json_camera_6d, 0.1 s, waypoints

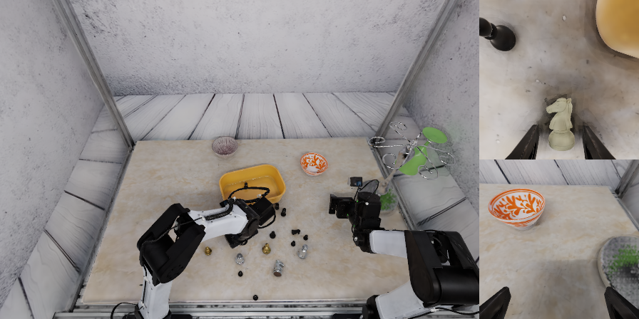R 383 137 942, 7 -35 93, 100 0 -8, 96. L -10 267 921, -17 40 90, 85 -41 34, 43. Camera 887, -1 -66 -76
{"right": {"position": [0.383, 0.137, 0.942], "rotation": [-0.025, -0.937, -0.348, 0.997, 0.003, -0.079], "gripper": 0.096}, "left": {"position": [-0.010, 0.267, 0.921], "rotation": [-0.503, -0.821, 0.271, 0.848, -0.409, 0.336], "gripper": 0.043}}

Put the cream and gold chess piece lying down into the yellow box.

{"right": {"position": [0.384, 0.137, 0.942], "rotation": [-0.025, -0.937, -0.348, 0.997, 0.003, -0.079], "gripper": 0.096}, "left": {"position": [-0.010, 0.266, 0.919], "rotation": [-0.502, -0.818, 0.281, 0.850, -0.405, 0.338], "gripper": 0.000}}
